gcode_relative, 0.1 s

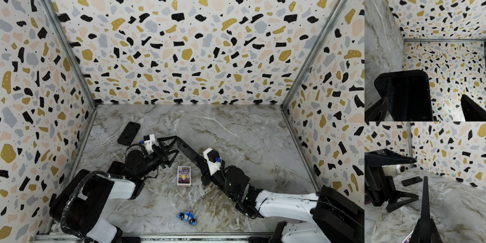R 266 -14 196, 77 63 -11, 63 -77 1, 9. L 327 79 198, 63 -78 3, 0 4 100, 91. Camera -138 62 889, 65 -1 -76, 0 -100 1

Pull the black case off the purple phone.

T1 G91 G1 X0.0 Y0.3 Z-0.4 A0.0 B0.0 C0.0 S0.0
T2 G91 G1 X0.0 Y0.0 Z0.0 A0.3 B0.0 C-0.2 S92.8
